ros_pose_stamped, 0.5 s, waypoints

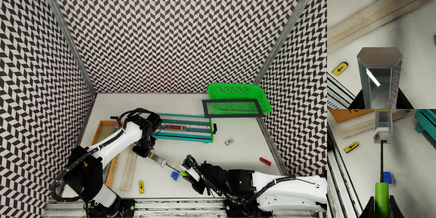R 108 -28 134, 37 64 -67, 87 -50 0, 18. L 221 162 127, 3 2 -100, 86 -51 1, 37. Camera -129 80 883, 63 -1 -77, -1 -100 1
right_pose: {position: {x: 0.1078, y: -0.0275, z: 0.1336}, orientation: {x: -0.791, y: -0.458, z: -0.352, w: 0.202}}
right_gripper: {position: 0.0176}
left_pose: {position: {x: 0.2209, y: 0.1622, z: 0.1272}, orientation: {x: -0.869, y: -0.495, z: -0.017, w: 0.004}}
left_gripper: {position: 0.0366}

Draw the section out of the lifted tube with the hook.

right_pose: {position: {x: 0.1087, y: -0.0263, z: 0.1503}, orientation: {x: -0.790, y: -0.461, z: -0.350, w: 0.199}}
right_gripper: {position: 0.0020}
left_pose: {position: {x: 0.2062, y: 0.1376, z: 0.1276}, orientation: {x: -0.865, y: -0.501, z: -0.017, w: 0.005}}
left_gripper: {position: 0.0246}
